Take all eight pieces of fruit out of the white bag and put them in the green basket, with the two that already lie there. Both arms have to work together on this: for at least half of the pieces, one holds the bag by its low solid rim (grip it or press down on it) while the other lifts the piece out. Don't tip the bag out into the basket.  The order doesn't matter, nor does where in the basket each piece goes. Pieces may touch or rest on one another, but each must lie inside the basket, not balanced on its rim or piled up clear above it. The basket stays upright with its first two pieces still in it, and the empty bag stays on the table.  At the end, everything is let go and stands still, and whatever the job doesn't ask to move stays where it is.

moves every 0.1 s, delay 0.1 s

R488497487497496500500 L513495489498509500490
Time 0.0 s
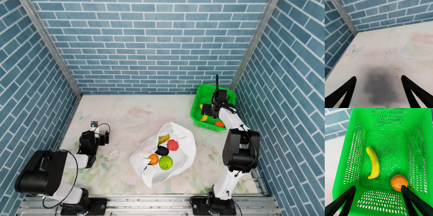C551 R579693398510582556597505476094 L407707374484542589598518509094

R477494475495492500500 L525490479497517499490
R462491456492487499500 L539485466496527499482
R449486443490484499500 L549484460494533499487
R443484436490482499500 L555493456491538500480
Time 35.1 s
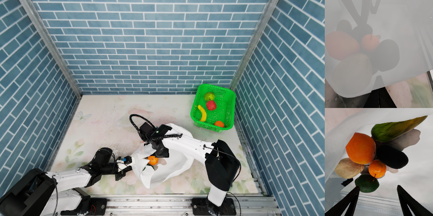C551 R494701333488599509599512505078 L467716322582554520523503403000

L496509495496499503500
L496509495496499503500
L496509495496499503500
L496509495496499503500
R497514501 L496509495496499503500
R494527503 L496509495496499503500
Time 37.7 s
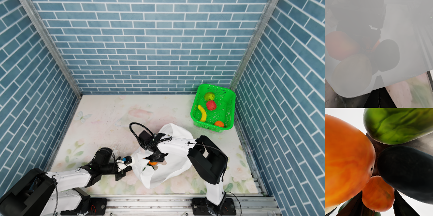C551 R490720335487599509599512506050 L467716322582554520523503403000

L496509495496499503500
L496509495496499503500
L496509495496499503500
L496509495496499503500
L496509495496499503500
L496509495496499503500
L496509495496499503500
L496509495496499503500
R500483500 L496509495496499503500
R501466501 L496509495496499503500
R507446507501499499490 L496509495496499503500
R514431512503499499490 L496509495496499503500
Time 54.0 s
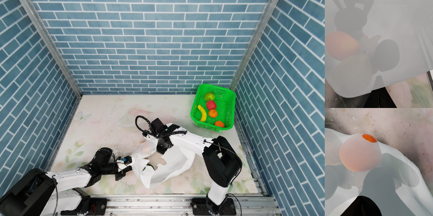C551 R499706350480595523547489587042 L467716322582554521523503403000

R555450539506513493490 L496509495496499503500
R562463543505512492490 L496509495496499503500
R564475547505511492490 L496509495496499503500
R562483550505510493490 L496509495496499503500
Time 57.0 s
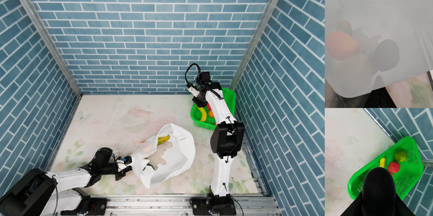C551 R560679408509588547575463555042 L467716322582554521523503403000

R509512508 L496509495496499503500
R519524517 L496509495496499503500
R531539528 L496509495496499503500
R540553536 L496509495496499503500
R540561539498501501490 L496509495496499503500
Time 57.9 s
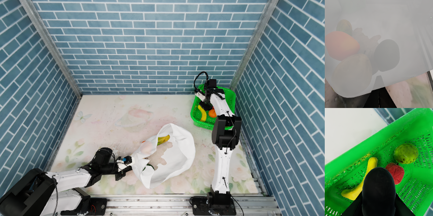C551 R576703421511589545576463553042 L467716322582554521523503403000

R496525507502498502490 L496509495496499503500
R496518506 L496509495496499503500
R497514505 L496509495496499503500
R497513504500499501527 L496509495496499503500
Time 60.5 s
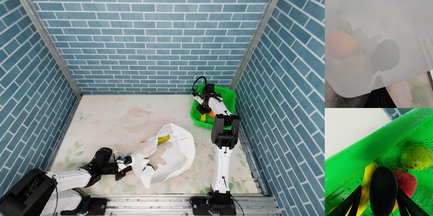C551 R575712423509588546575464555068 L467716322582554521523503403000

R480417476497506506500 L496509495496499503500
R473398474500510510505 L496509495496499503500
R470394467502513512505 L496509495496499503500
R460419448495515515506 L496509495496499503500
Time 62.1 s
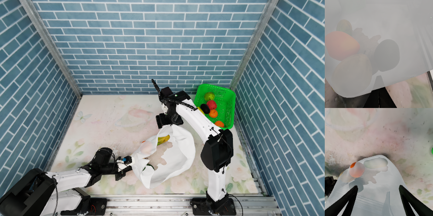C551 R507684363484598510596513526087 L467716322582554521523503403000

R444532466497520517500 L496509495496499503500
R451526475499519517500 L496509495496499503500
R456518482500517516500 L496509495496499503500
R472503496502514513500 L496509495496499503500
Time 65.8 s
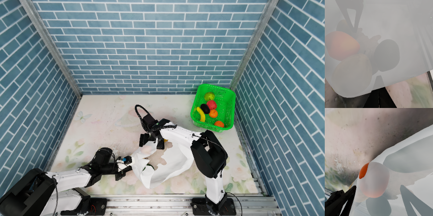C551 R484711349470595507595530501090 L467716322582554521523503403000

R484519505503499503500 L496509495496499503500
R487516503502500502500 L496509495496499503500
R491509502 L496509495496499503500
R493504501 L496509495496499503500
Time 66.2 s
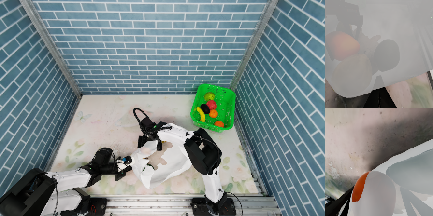C551 R481717351469595508595531501090 L467716322582554521523503403000

R495500500 L496509495496499503500
R496500499 L496509495496499503500
R497500499 L496509495496499503500
R497500498 L496509495496499503500
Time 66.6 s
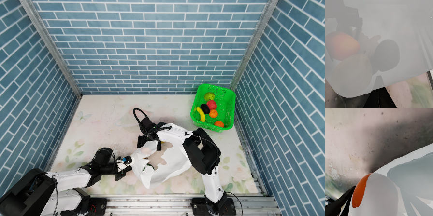C551 R480718351468594509595532501090 L467716322582554521523503403000

R498500498 L496509495496499503500
L496509495496499503500
R500500500501500500460 L496509495496499503500
R501500501501500500460 L496509495496499503500
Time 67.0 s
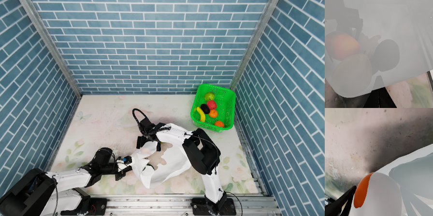C551 R479718351467594509595533502081 L467716322582554521523503403000

R500499501501500500460 L496509495496499503500
R501499500500500500460 L496509495496499503500
R501499500500500500460 L496509495496499503500
R501499500500500500460 L496509495496499503500
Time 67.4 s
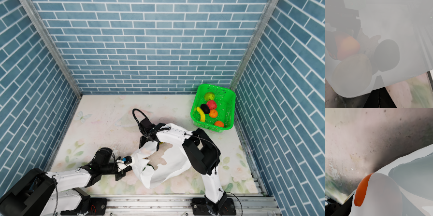C551 R479718351467594509595533502061 L467716322582554521523503403000

L496509495496499503500
L496509495496499503500
L496509494496499503500
L496509495496499503500
L496509495496499503500
L496509495496499503500
L496509495496499503500
L496509495496499503500
R501482501 L496509495496499503500
R502465501 L496509495496499503500
R511444506501499498490 L496509495496499503500
R519426512504498497490 L496509495496499503500
R536421521506497494490 L496509495496499503500
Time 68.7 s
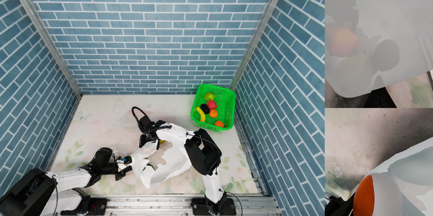C551 R480711351469595508595531501061 L467716322582554521523503403000

R553427524505496491490 L496509495496499503500
R570448526503495488490 L496509495496499503500
R579466526502494487490 L496509495496499503500
R583479526501493487490 L496509495496499503500
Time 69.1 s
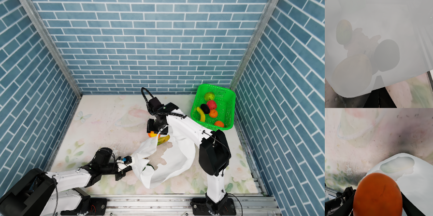C551 R495690362474595515597526502061 L467716322582554521523503403000

R581483528502492488490 L496509495496499503500
R577482531504491489490 L496509495496499503500
R575482533505490490490 L496509495496499503500
R574485534505490490490 L496509495496499503500
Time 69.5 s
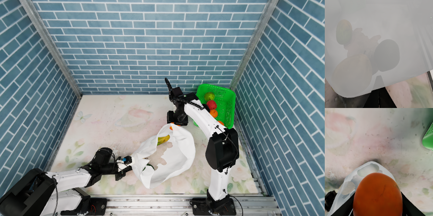C551 R522686373485597517599514503061 L467716322582554521523503403000

R573489535504490490490 L496509495496499503500
R573494536502490489490 L496509495496499503500
R573497536501490489490 L496509495496499503500
R572496535501490489490 L496509495496499503500
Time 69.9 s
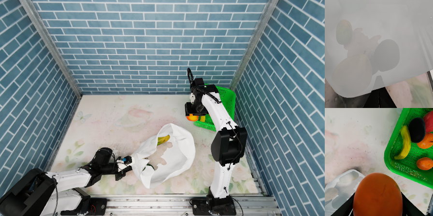C551 R548681386494597523600505506061 L467716322582554521523503403000

R571495533501490489490 L496509495496499503500
R559496527500491491490 L496509495496499503500
R549498522499491492490 L496509495496499503500
R527502510497492495490 L496509495496499503500
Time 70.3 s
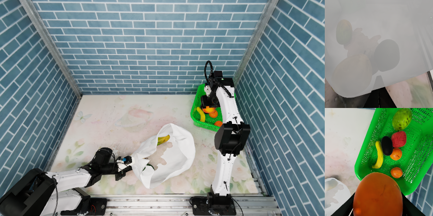C551 R572678398502596528599495509061 L467716322582554521523503403000

R510504501497494497490 L496509494496499503500
R499505496496495499490 L496509495496499503500
R496503497497496500490 L496509495496499503500
R497501498498497500490 L496509495496499503500
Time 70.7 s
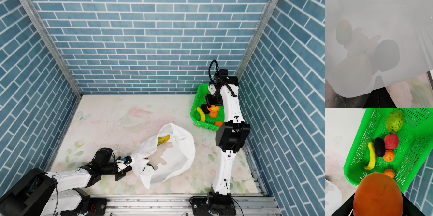C551 R577679399505596526599492513061 L467716322582554521523503403000

R497500500 L496509495496499503500
R497501501 L496509495496499503500
R497503501 L496509495496499503500
R498504501 L496509495496499503500
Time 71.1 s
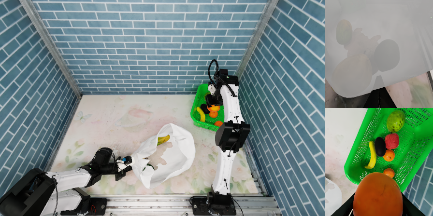C551 R577678399505596526599491515061 L467716322582554521523503403000

R499503500 L496509495496499503500
L496509495496499503500
L496509495496499503500
L496509495496499503500
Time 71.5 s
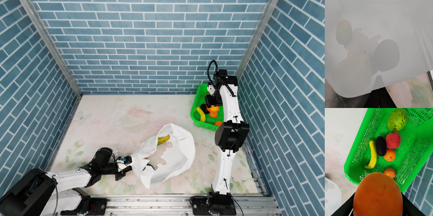C551 R577679399504597525598492515061 L467716322582554521523503403000

R504514503499500501490 L496509495496499503500
R507529505497500501490 L496509495496499503500
R512548508496500501490 L496509495496499503500
R514557513496500501490 L496509495496499503500
R514559510497500500490 L496509495496499503500
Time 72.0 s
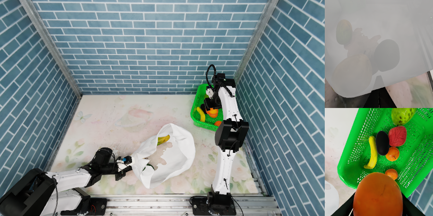C551 R577688399504598519598493517061 L467716322582554521523503403000

R511555507497500500490 L496509495496499503500
R506544504 L496509495496499503500
R505534508 L496509495496499503500
R505526508503500500490 L496509495496499503500
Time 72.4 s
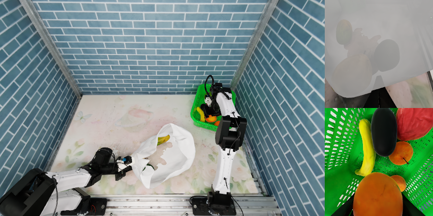C551 R579706398503599512598495518061 L467716322582554521523503403000

R505521507503500500490 L496509495496499503500
R505514506503500500490 L496509495496499503500
R504511504 L496509495496499503500
R504508502501501500523 L496509495496499503500
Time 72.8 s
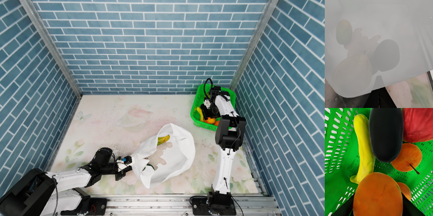C551 R580711400503599514598494518061 L467716322582554521523503403000

R504507502501501500523 L496509495496499503500
R504507500500501501520 L496509495496499503500
R504507499 L496509495496499503500
R504506498 L496509495496499503500
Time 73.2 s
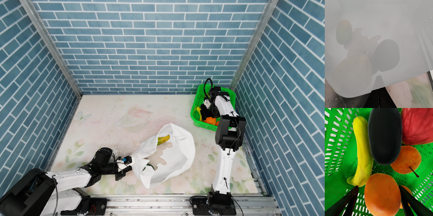C551 R580712401504599516598494518082 L467716322582554521523503403000

R503506498 L496509495496499503500
R503506498 L496509495496499503500
R502506498 L496509495496499503500
R501505498 L496509495496499503500
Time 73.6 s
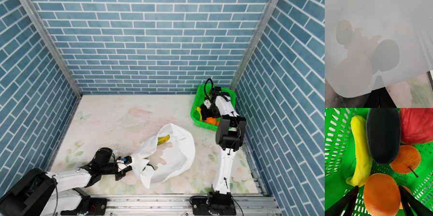C551 R580712400503599516598494518082 L467716322582554521523503403000

R500503499 L496509495496499503500
L496509495496499503500
L496509495496499503500
L496509495496499503500
R499483498 L496509495496499503500
R498466497 L496509495496499503500
R490448493500491499500 L496509495496499503500
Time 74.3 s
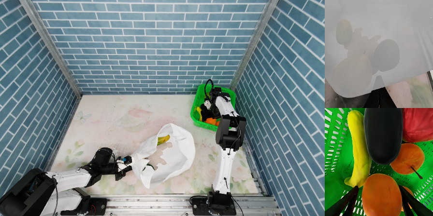C551 R580713400503599514598495517082 L467716322582554521523503403000

R483435491499482499500 L496509495496499503500
R474435483497473498500 L496509495496499503500
R466437478496466498500 L496509495496499503500
R455454470493462498500 L496509495496499503500
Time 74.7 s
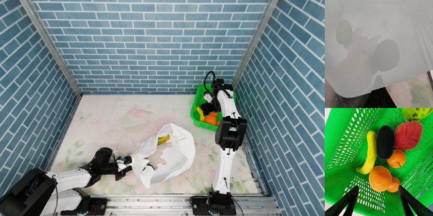C551 R578696401502598517594492532082 L467716322582554521523503403000

R449465465492460498500 L496509495496499503500
R442478461492460498495 L496509495496499503500
R438479460495460498495 L496509495496499503500
R437479461497460499495 L496509495496499503500
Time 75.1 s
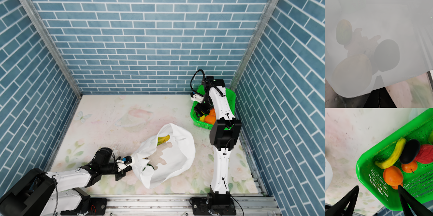C551 R561691394498600509575496566079 L467716322582554521523503403000

R438479464499461499500 L496509495496499503500
R440483467500462499500 L496509495496499503500
R442489467499462499500 L496509495496499503500
R443493468499462499500 L496509495496499503500
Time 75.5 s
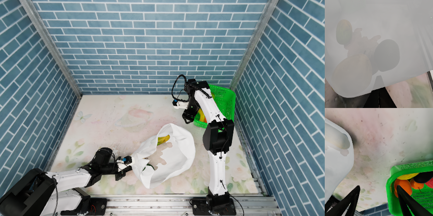C551 R540690384497600503542499591076 L467716322582554521523503403000

R444495470499462500500 L496509495496499503500
R446499470499462500495 L496509494496499503500
R446503471499462500495 L496509495496499503500
R448511471498462500500 L496509495496499503500
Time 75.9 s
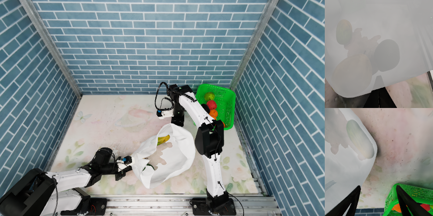C551 R521692376498600499504501600073 L467716322581554521523503403000

R449518472498462499500 L496509495496499503500
R455523475497466499500 L496509494496499503500
R461525479496470498500 L496509495496499503500
R477516487497480498500 L496509495496499503500
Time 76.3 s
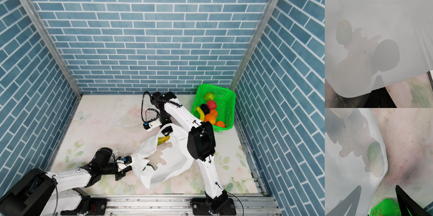C551 R504698368498600497467503594071 L467716322581554521523503403000

R491506493498489499500 L496509495496499503500
R498496497500495500500 L496509495496499503500
R501492498 L496509494496499503500
R501492498 L496509495496499503500
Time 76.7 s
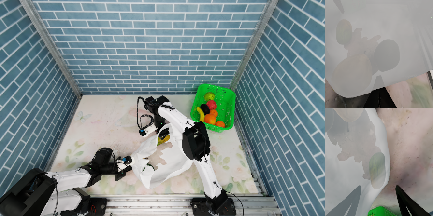C551 R499703366500600495455504589071 L467716322581554521523503403000

R501492497 L496509495496499503500
R501492497 L496509495496499503500
R502493497 L496509495496499503500
R502495497 L496509495496499503500
